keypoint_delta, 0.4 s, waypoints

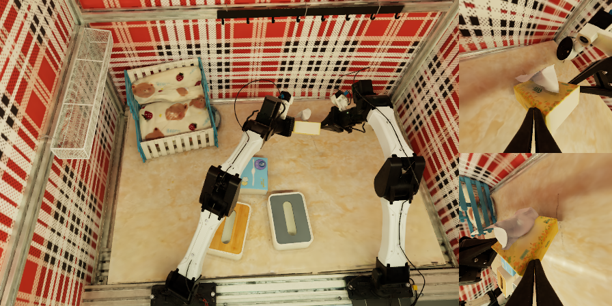R 342 977 696, -58 78 24, 80 60 -2, 0. L 231 980 709, 69 55 47, 72 -42 -56, 0. Camera 1107, 0 86 51, 100 0 0

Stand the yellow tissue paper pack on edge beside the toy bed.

L499499500499499503499499503
